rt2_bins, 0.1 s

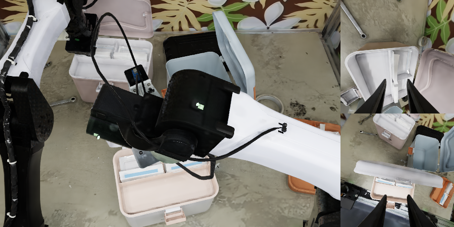R 172 28 297, 50 10 -86, 37 -92 11, 42. L 515 210 174, 35 -4 -93, 93 -12 36, 42. Camera -98 16 789, 54 -2 -84, -3 -100 0

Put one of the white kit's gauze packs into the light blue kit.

0 124 128 125 122 128 141 142 128 128 128 128 128 128 143
